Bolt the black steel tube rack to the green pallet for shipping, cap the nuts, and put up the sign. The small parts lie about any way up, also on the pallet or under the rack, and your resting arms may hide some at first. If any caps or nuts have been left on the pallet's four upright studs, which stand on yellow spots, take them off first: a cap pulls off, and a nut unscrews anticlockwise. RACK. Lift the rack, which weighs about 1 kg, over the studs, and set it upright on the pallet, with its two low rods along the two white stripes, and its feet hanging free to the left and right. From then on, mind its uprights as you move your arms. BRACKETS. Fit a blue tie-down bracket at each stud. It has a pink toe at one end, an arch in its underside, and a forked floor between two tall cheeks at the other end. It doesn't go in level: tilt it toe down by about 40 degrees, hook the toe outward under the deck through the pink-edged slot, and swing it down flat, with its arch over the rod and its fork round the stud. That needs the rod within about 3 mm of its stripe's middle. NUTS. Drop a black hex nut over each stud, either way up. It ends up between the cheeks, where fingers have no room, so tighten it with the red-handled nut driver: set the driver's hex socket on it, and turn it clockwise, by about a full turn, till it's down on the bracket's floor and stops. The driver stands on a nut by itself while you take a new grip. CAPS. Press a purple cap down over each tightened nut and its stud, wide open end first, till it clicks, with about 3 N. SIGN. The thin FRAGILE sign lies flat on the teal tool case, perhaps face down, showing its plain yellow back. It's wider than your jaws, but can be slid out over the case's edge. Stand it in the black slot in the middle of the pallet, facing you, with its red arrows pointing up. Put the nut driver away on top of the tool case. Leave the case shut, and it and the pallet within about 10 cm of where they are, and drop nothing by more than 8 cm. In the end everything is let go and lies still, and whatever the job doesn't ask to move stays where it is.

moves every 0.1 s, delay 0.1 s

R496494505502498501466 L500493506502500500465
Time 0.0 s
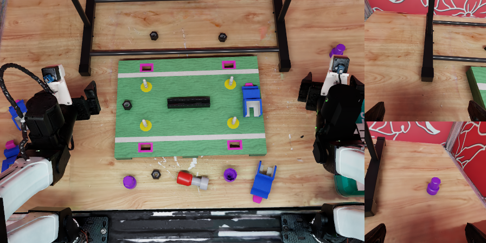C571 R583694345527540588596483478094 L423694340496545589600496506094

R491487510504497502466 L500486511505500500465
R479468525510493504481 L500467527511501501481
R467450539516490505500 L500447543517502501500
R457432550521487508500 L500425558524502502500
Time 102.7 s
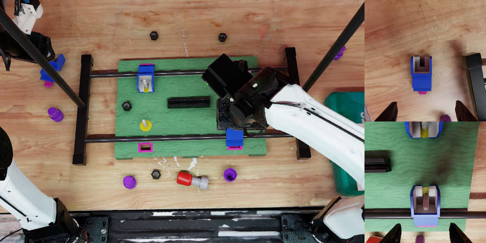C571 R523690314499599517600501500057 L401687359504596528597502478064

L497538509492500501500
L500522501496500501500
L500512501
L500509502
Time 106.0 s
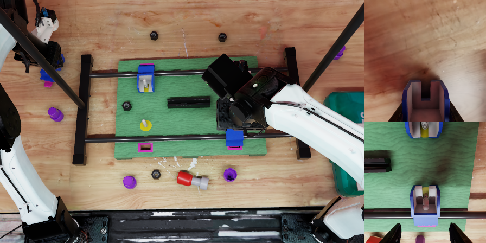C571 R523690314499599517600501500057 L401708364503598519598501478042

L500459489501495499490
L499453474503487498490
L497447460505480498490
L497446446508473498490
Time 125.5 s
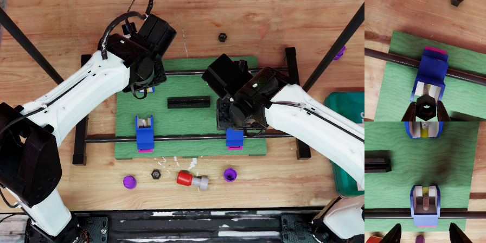C571 R523690314499599517600501500057 L468692343490594533596500528021

hold
L499502501
L500504501
L500506501
L499508500
L499508500
L499508500
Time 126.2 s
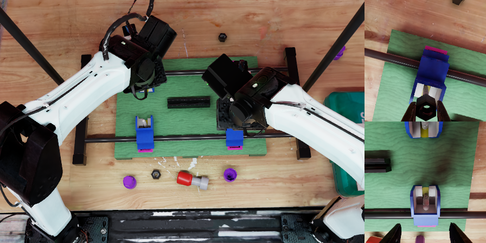C571 R523690314499599517600501500057 L468694343490594533596501528021

L499505501
L499504500
hold
hold
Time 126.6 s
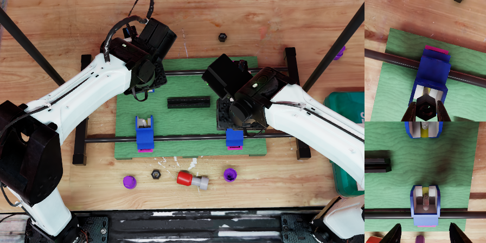C571 R523690314499599517600501500057 L468695343490594533596500528021

hold
hold
R501492501502502504500 L499500500500500500517
R503484503503503507500 L499500500500500500517
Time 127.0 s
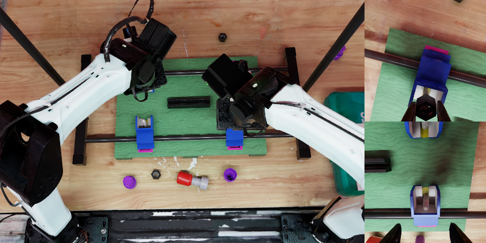C571 R523690314499599517600501500057 L468695343490594533596500528024

R508465507508507515500 L499500500500500500513
R512448510512509522500
R513449510512509521500 L499493496499500501500
R509459508510507518500 L498486492498500502500
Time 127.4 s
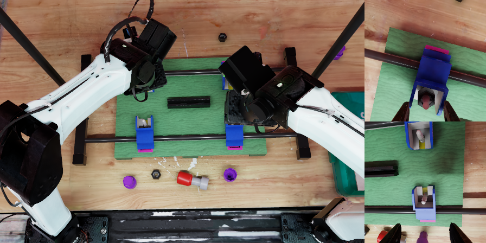C571 R526680316488596525599514494057 L468696343490594533596500528037

R501481504505503511500 L498473488497500502500
R497494503502501506500 L499459486
R496499502501501504500 L503453483499503500508
R497499502501501503500 L505453477499506500508
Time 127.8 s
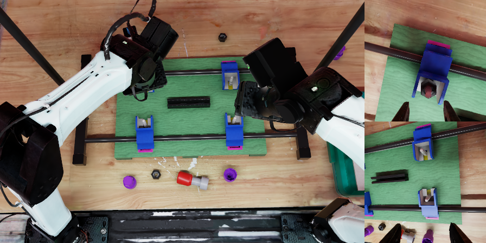C571 R528672318480593531597524491057 L468690341488595530596503528040

R497499502501501503500 L507465458495515500505
R497499502501501503500 L509477443490524501500
R498499501501500503500 L509491425485533502500
R499498501 L507502413482539503500
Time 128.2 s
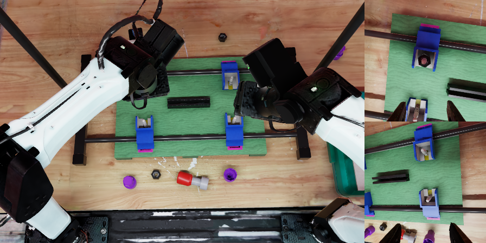C571 R528673318479593531596525491057 L472683327492596527599505510044

R500497501 L506510408481542502500
R500497501 L507512409481544501500
R500498501 L507513420484540499500
L507514430486537497500
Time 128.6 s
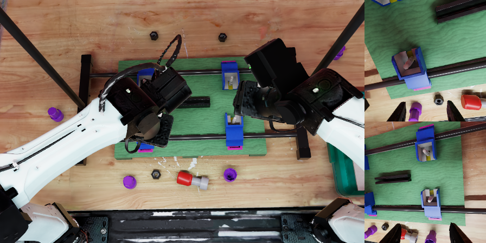C571 R527672318477592532596527491057 L474689299496599511594507467044

L505520451490527496500
L507524469493519495500
L506524484496511496500
L504521492498506497500
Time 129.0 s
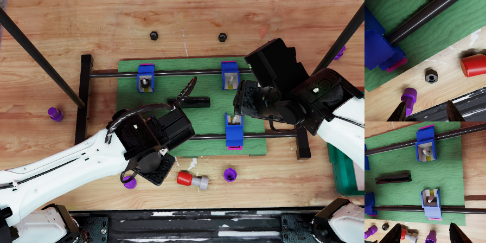C571 R528672318477592532596527491057 L474697286497600502585504447044

L505512496499504497500
L505505497499503497500
L505500498499502497500
L504499497498502498500
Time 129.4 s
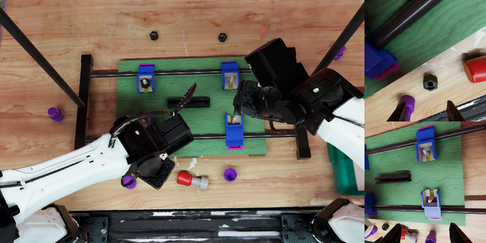C571 R528672318477592532596527491057 L474701286498600503584503446044

L502499496498502499500
L501499496498502499500
L501499496
L500499497
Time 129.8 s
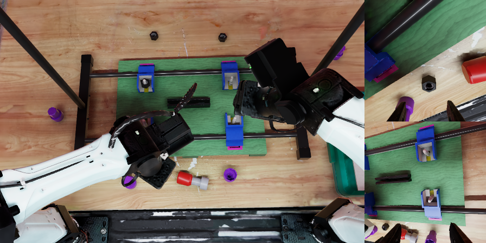C571 R528672318477592532596527491057 L475701286499600502583502445044

L500499498
hold
hold
hold
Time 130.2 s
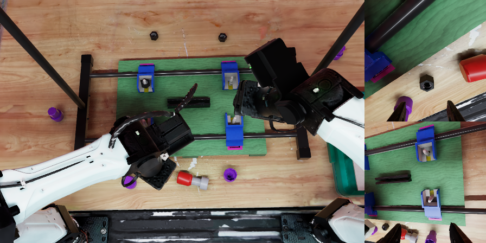C571 R528672318477592532596527491057 L475701286500600501583501444044

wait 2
L501506501500497499500
L503513501501495498500
L503521501501494498500
L505526503501494498500
L505525503501496499500
L504523503501497499500
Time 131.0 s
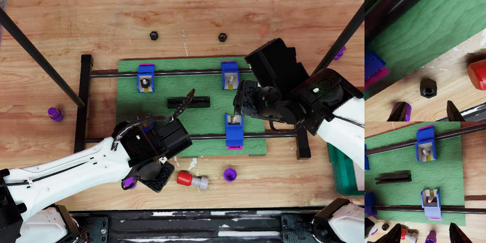C571 R528672318477592532596527491057 L473707285499600500584501446044

L504514503501497499500
L505508504501497498500
L506504504501497498500
L505504503
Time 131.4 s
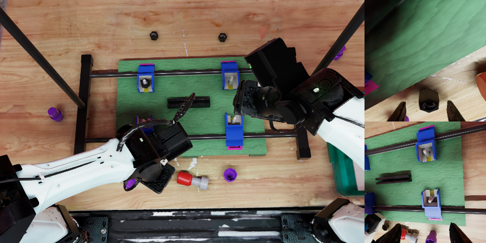C571 R527672318477592532596527491057 L474710285499600501585501447044

L503504502
L503504502
L502503502500498500465
L501502501500499500465
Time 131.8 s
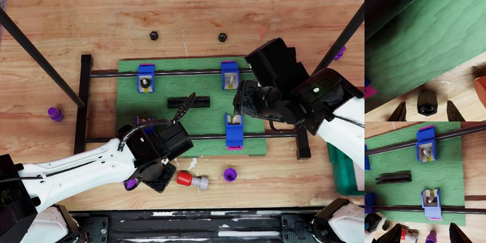C571 R527672318477592532596527491057 L474711285500600501585501448029

L500500501500500500481
L500500501500500500489
L500500501500500500489
L500500500500500500489
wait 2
L495491497499500502490
L490482494498500505490
L487466497497499506490
